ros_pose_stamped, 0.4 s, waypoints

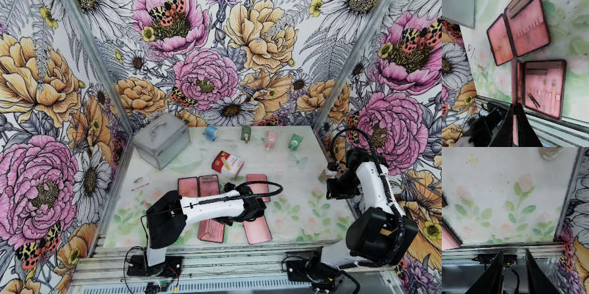R 242 -394 154, -1 0 -100, 0 -100 0, 33. L 172 94 123, 30 50 -81, -14 -82 -56, 6. Camera -130 66 885, 64 0 -76, 3 -100 2
right_pose: {position: {x: 0.2425, y: -0.3938, z: 0.1537}, orientation: {x: 1.000, y: 0.002, z: -0.003, w: 0.001}}
right_gripper: {position: 0.0329}
left_pose: {position: {x: 0.1718, y: 0.0945, z: 0.1226}, orientation: {x: -0.945, y: 0.109, z: -0.128, w: 0.280}}
left_gripper: {position: 0.0065}

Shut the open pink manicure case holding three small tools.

right_pose: {position: {x: 0.2429, y: -0.3937, z: 0.1540}, orientation: {x: 1.000, y: 0.004, z: -0.002, w: 0.002}}
right_gripper: {position: 0.0318}
left_pose: {position: {x: 0.1875, y: 0.0914, z: 0.1154}, orientation: {x: -0.933, y: 0.108, z: -0.173, w: 0.296}}
left_gripper: {position: 0.0355}
